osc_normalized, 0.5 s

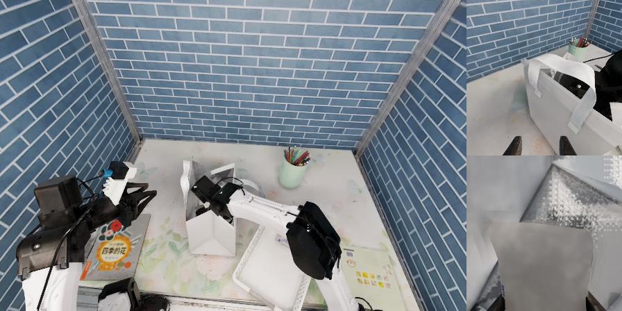R 284 109 73, 21 26 -94, 56 -82 -11, 60. L 219 250 333, 76 -54 -35, -58 -82 1, 33. Camera -82 6 816, 68 4 -73, 8 -100 1

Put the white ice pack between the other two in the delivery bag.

[0.002, 0.005, 0.008, 0.009, -0.004, 0.003, -0.63, 0.000, 0.000, 0.000, 0.000, 0.000, 0.000, 0.27]
